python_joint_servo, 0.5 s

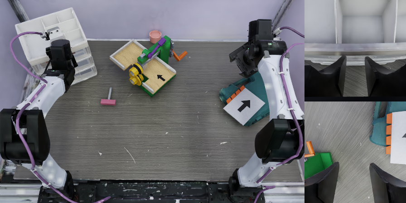R joints -2 97 98 -58 10 54, 414 -321 237, 53 -19 -82, -75 -56 -35, 50. L joints -3 97 68 1 -25 -12, 486 347 185, 82 38 -43, 42 -91 0, 30. Camera -153 4 980, 49 -1 -87, -1 -100 0
right.servo_j([-0.038, 1.687, 1.708, -1.010, 0.182, 0.936])
right.gripper.move(0.050)
left.servo_j([-0.046, 1.689, 1.184, 0.016, -0.438, -0.212])
left.gripper.move(0.030)

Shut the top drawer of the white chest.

left.servo_j([-0.100, 1.572, 1.046, 0.025, -0.477, -0.236])
left.gripper.move(0.029)
